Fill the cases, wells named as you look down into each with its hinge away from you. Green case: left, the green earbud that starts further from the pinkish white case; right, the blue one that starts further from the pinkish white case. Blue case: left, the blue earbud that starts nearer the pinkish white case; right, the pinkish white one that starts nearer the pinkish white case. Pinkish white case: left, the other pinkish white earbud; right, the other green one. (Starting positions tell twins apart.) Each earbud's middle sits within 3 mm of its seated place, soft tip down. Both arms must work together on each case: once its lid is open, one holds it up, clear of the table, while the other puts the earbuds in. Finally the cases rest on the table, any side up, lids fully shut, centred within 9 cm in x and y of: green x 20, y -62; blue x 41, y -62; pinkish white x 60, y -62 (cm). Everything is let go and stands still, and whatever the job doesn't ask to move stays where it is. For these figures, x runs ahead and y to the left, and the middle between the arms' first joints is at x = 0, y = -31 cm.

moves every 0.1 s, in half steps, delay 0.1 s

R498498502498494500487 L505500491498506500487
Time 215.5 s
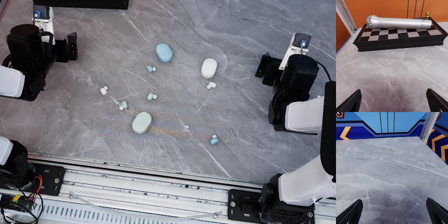C565 R581659366528539588596496472093 L421658386500539592599510496092

R499496504498486500487 L510500485498514500487
R495494509496472501494 L522498467496528501493
R492486513494460499500 L530492452496540501500
R484478520494450499500 L537488445496548501500
R475472525496444497500 L545492440494554501500
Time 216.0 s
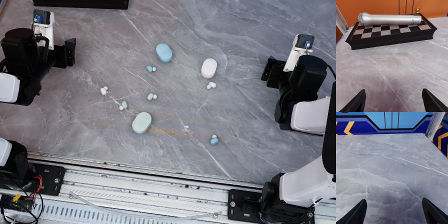C565 R583660366516543589599497484080 L423658380513541590598509482080

R471476522494440497500 L550500437490558501500
R468484516492438499500 L552506433488560502500
R467486512490436499500 L553508429488562502500
R467488512490436499500 L553512425488562500500
R465496509488436502500 L553512423488562500500
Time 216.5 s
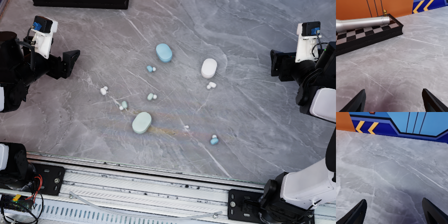C565 R582654371489545588599495515080 L430656370540545580587507452080

R464506503484440502500 L551512425488558500500
R465512494486452504500 L543508438490548499500
R469512492488462504500 L536502449492542499500
R474512489491472505500 L529496458496536499500
R481506494493478505500 L526488468500532498500
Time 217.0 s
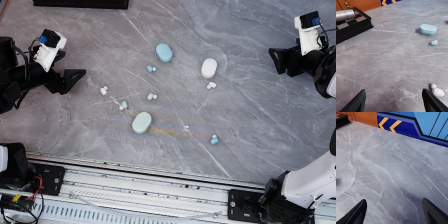C565 R579654372467550580592497540080 L437659359560551562571502430080

R487502496496482502500 L523482475502528498500
R490500499496486502500 L520482479502524498500
R492500499498488502500 L512480486504518498500
R492500499499492504500 L512482486504516498500
R494500499499494504500 L512482486503518496500
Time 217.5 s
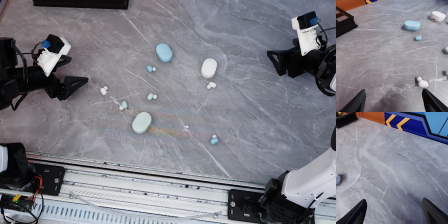C565 R578654372463551577589497545080 L439660355566552554563500422080

R494500501499494504500 L514480486503518496500
L511478491505516495500
L509482493504512498500
L506482497506508497500
L504480501506506497500
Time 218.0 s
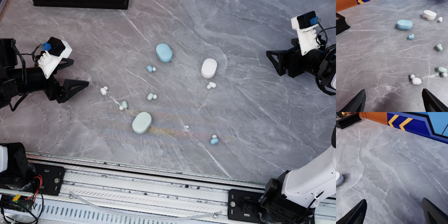C565 R577654372460551576588499547080 L441660353569552549558500419080

L504480501505506495500
L504480503505506495500
L504482503506504497500
L502488502
L502494500
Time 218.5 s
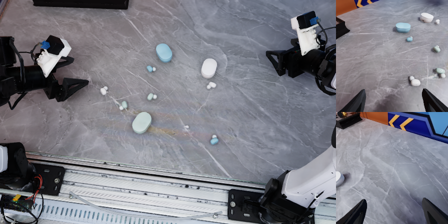C565 R577654372460551576588500547080 L441657353571550549556501417080

hold
hold
hold
R489496489504496501508 L521500503498506502491
R475492479507490505508 L539500507499512504491
R452488468511484509500 L564502512497520508495
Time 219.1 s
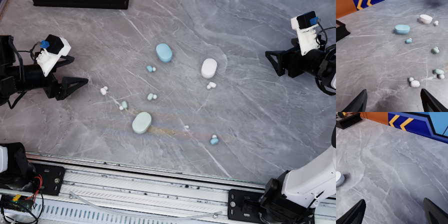C565 R576654371458550576588500548088 L444656354573549547553502415071

R434482458515478510500 L577508516495520511500
R424472455520474512500 L581508522496520513500
R440468471519478508500 L553508519497510510500
R434470472519478510500 L551506522500510512500
R429472469517476510500 L559508521500512512500
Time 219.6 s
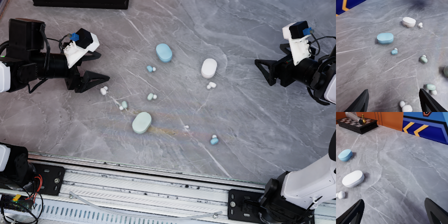C565 R567653365447542574582502558088 L458655356578553533538503407071

R416472458518472514500 L577508522498520514500
R433472468516478512500 L558512515496514513500
R433472466514478512500 L556516513496514515500
R429472463514476512500 L560520511494516517500
R418472456514474514500 L578520512494522519500
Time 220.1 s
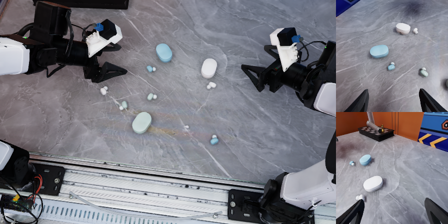C565 R554650359434533568572502569088 L473652360579557522524504403071

R435476464512478513500 L557522507496516517500
R437476464512478513500 L553524505496516517500
R432474460512476513500 L557528505494518519500
R419474452512472513500 L576528510494524519500
R436476460509478511500 L557530503496518517500
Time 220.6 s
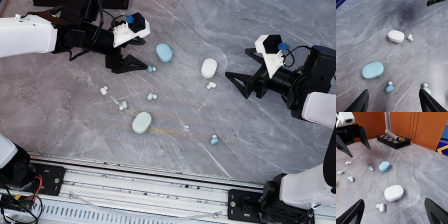C565 R540647353422524558560502580088 L489651364579561510508505400071

R441474461509480511500 L554536497496518519500
R440476457507478511500 L558538497494518519500
R427476449508472513500 L577538504494522519500
R444480459507478511500 L556538499496516517500
R446478458507478511500 L552544493494516519500
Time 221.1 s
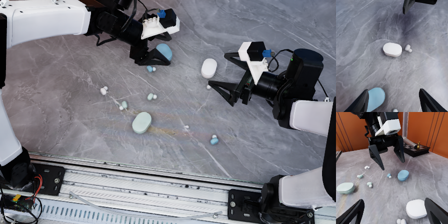C565 R528644346412516545546502589088 L504652366576565499493506400071

R442480457507476511500 L556548493495516521500
R431482448505472511500 L572548499495520521500
R449490460503480508500 L549550492494516519500
R455490465501482508500 L539556487494512519500
R460492469501482508500 L531556488494510519500
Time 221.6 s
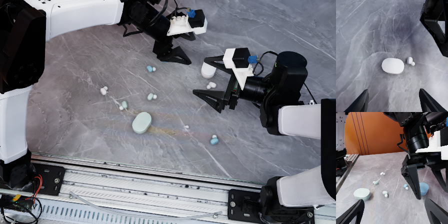C565 R518640340406509532532499595088 L516654366572569490481505402071

R457494465499480508500 L540552495496510517500
R462496469499484506500 L537552493496510515500
R468494472501486506500 L527552487494508515500
R477496479501492504500 L514548486494506515500
R482500482498494502500 L511546489496504515500
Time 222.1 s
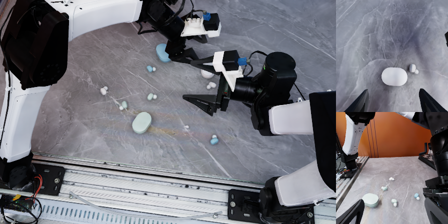C565 R511639336402505521521498598088 L524656367569570485475504403071

R484500484498494502500 L511546491496504513500
R482500484496494502500 L513546490496504513500
R482500486496494502500 L513550490496504513500
R482498486498494502500 L513550490496504513500
R485498490498494502500 L511548489496504513500
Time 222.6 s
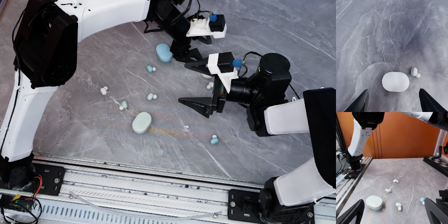C565 R508639334402504517517498599088 L527657367568571483473503404071

R489498491 L507544489498502512500
R491496495 L500542488497500510500
R494496497 L499540490497500510500
R496496497 L497540492497500510500
R496496499 L497540492497500510500
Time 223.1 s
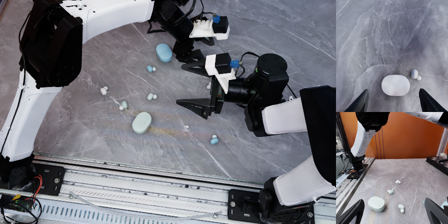C565 R507639333401504515515498599088 L528658367568572482472503404071

R496498499 L497540492497500510500
R496498499 L497536492497500510500
L499526494497500506500
L499514496
hold
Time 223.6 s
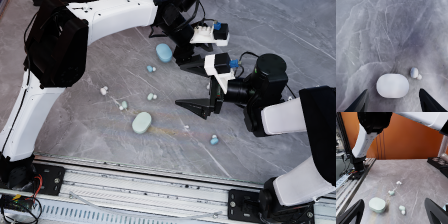C565 R506638332401503514514499599088 L528663366564574481472500404071

L500496502
L500496502
L500496502
L500496502
L500496502
